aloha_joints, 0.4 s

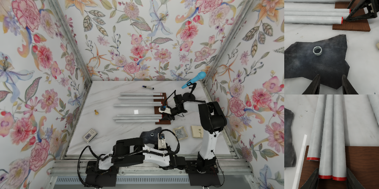R joints 13 116 67 -28 -46 -72, 347 -99 23, -2 74 -67, 100 1 -2, 43. L joints -90 122 78 -51 -53 -97, 139 -53 39, 81 7 -59, 8 -100 -1, 37. Camera -133 63 887, 63 0 -77, -1 -100 0
[-1.567, 2.126, 1.355, -0.894, -0.931, -1.691, 0.39, 0.223, 2.020, 1.166, -0.493, -0.800, -1.249, 0.46]

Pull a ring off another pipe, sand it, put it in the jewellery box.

[-1.567, 2.126, 1.355, -0.894, -0.931, -1.691, 0.39, 0.223, 2.038, 1.216, -0.508, -0.796, -1.242, 0.33]
